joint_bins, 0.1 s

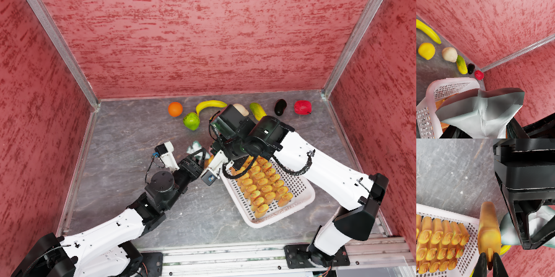R joints 51 96 102 -67 -1 -92, 255 7 251, 30 39 -87, 53 69 49, 5. L joints -46 63 24 35 -12 -63, 279 65 231, 83 -55 -6, -22 -42 88, 41. Camera -107 44 890, 56 -1 -83, -5 -100 -2

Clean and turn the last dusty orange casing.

128 128 132 124 128 128 0 128 128 128 128 128 128 84
